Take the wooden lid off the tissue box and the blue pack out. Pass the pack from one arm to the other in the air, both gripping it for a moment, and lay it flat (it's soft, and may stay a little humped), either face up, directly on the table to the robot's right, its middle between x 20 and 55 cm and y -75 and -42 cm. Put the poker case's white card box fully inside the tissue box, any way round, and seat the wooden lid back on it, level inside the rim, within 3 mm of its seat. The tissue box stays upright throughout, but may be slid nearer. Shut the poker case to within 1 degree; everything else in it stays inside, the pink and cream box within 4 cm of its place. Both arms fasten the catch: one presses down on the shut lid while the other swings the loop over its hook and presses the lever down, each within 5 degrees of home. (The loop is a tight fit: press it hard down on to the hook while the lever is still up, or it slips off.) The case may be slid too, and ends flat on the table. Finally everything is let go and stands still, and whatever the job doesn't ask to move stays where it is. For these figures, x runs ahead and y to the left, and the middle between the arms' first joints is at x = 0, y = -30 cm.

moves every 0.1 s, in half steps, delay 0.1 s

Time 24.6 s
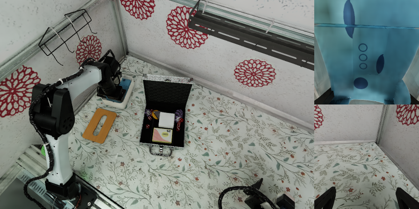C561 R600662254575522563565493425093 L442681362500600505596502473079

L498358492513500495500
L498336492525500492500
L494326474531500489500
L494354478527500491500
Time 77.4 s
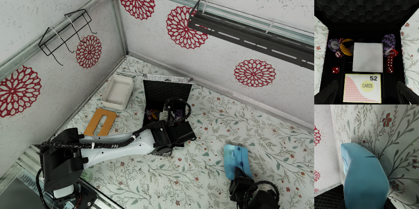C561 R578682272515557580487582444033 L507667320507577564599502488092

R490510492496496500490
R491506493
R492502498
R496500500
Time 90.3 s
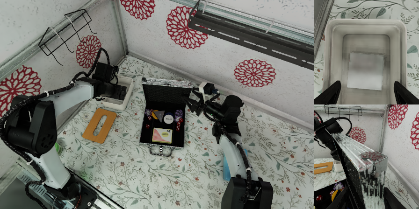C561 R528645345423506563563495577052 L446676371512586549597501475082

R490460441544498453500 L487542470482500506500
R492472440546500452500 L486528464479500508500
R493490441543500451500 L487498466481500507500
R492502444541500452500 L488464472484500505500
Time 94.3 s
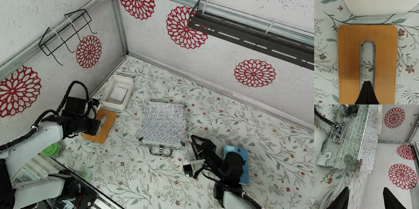C561 R535671304446526580487404523052 L426681326511592537595501469000

hold
hold
hold
hold
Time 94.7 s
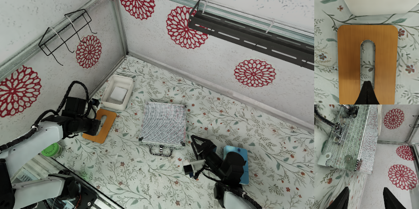C561 R534671304445526579487403522052 L426681326511592537595501469000

hold
hold
hold
hold
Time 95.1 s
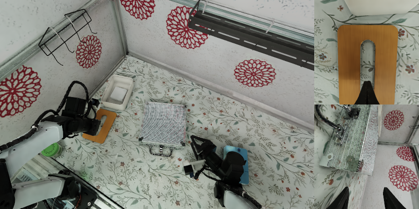C561 R534671304444525579487403522052 L426681326511592537595501469000

hold
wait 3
R500500500487506505500 L502512511
R499500498472510512500 L504524519503500498500
R497492499460514519488 L505536520
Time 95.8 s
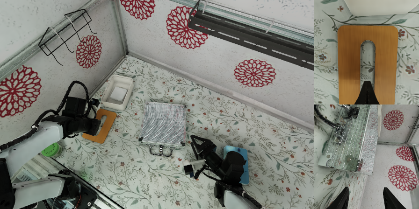C561 R535673304444529578490405528049 L426683327511592537595501469000

R493478500453518526488 L505538520
R491462501452522529485 L505532520503500501500
R486460499450522530491 L505526520
R480470498446522530487 L504516514
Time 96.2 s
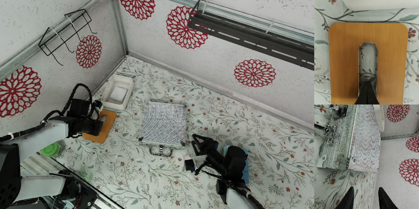C561 R535668306447536577502410544032 L426689329511593536595500469000

R479478496444522531492 L501508509502500499500
R478484494442522532490 L500508500
R475486494444522531494 L501508497
R470488497444522531493 L501508497
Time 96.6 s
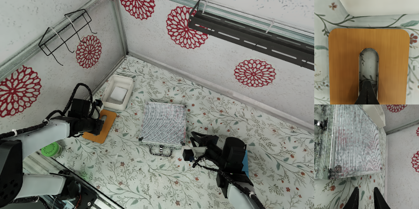C561 R533666308448546572519424562019 L426689330512592538595501470000

R467488499446522530500 L500508496
R463494501444522531495 L500508496497500502535
R463508501442522532500 L500508496497502502535
R463522501440522531495 L497508495497500502523
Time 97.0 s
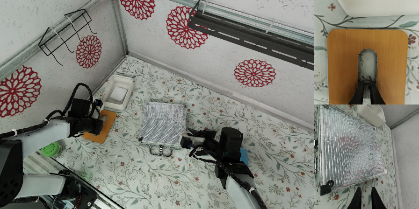C561 R529661311447552567534441573013 L427689330513592538595500469017

R500500500500500500500 L500500500500500500517
R500500500500500500500 L500500500500500500517
R500494496505498497500 L500500500500500500517
R496484500 L500500500500500500517
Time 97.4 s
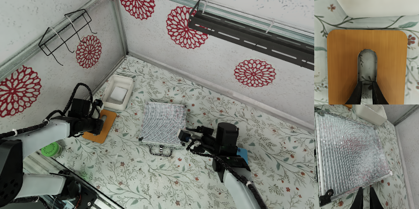C561 R528663312446554565538447576009 L427689331513592538595500469017

R496484500 L500500500500500500517
R488490500490504506500 L500500500500500500517
R483496499478508511500 L500500500500500500517
R473502502465512519500 L500500500500500500517
R468516501453516523500 L500500500500500500517
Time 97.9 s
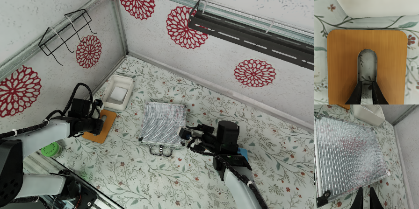C561 R528660314446554565541450576009 L427689331513592538595500469017

R459528497445516528500 L499502498498500501517
R455530492440518529500 L498502497498500501517
R457528491440518529500 L497494495497500502517
R457522491441520530500 L498488492495500503517
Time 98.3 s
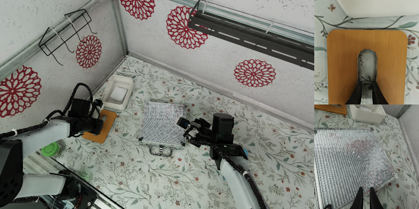C561 R523662318444561556554476581009 L427689331513592538595500469017

R458518492449518528491 L497480490493500504517
R460516491453516526491 L495470491493500504517
R467514487465510519500 L495448487493500504517
R474510483475504513500 L495426487495500503517
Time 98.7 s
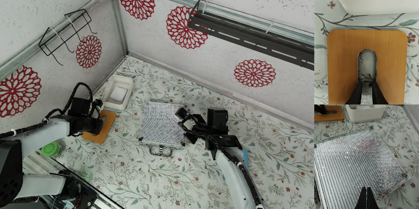C561 R520663319442564550562494578000 L426687328511594533595499469017

R479510480482502509500 L497402495498500501517
R481506483488500507500 L500386504503500501517
R480504486490498506500 L500398504503500501517
R480504486491498505500 L506410510502500499517
